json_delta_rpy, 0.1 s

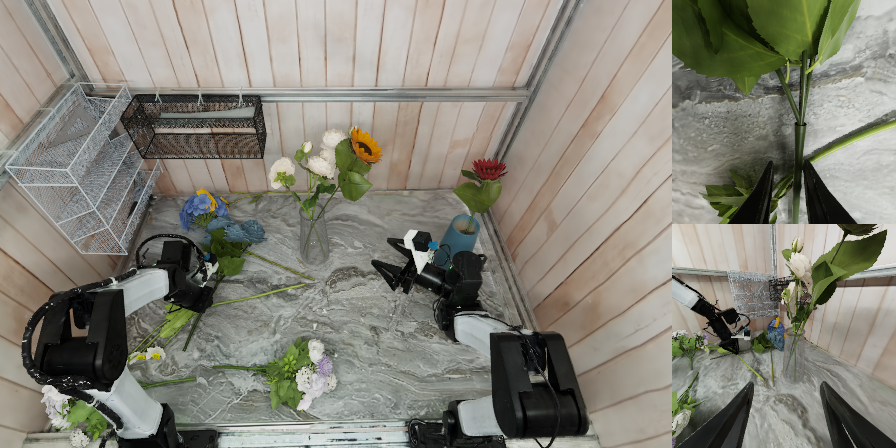R 345 -168 226, 58 82 -1, 82 -58 -1, 70. L 341 298 20, 27 -8 -96, -34 -94 -2, 29. Camera -117 -42 901, 63 -2 -77, -3 -100 0

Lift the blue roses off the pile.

{"left": {"position": {"x": 3.8, "y": -2.7, "z": 1.6}, "rotation": {"roll": 0.0, "pitch": 0.5, "yaw": 0.0}}}
